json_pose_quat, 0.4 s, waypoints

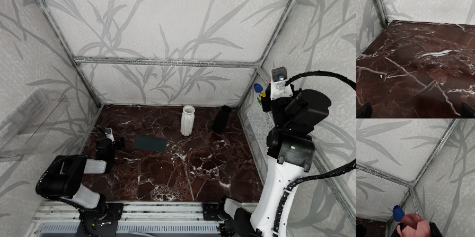R 313 -394 569, 98 -21 4, -20 -84 51, 27. L 384 336 77, 90 25 -37, 25 -97 -5, 93. Camera -86 -54 865, 63 -2 -78, 0 -100 3
{"right": {"position": [0.313, -0.394, 0.569], "rotation": [0.263, 0.686, 0.111, 0.670], "gripper": 0.027}, "left": {"position": [0.384, 0.336, 0.077], "rotation": [0.090, -0.822, -0.088, -0.556], "gripper": 0.093}}

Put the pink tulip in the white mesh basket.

{"right": {"position": [0.306, -0.429, 0.523], "rotation": [0.216, 0.676, 0.051, 0.703], "gripper": 0.021}, "left": {"position": [0.384, 0.336, 0.078], "rotation": [0.091, -0.821, -0.088, -0.556]}}
